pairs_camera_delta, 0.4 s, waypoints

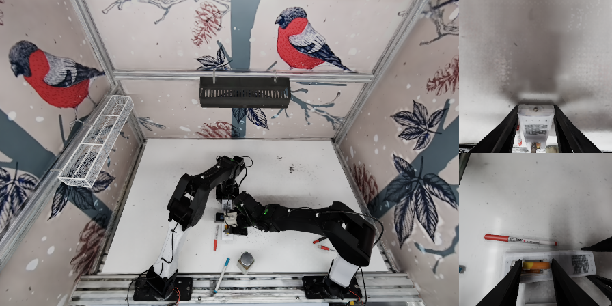R -11 299 846, -64 39 66, 0 -86 51, 42. L -12 226 947, -3 74 67, 100 1 4, 49. Camera 884, 2 -64 -76

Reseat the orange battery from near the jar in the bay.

R: position x=-1 y=+4 z=+3 rotation rx=-0.8 ry=+0.1 rz=-0.6 grip=-7 | L: position x=+9 y=-2 z=+11 rotation rx=+2.5 ry=+1.8 rz=-0.5 grip=-43
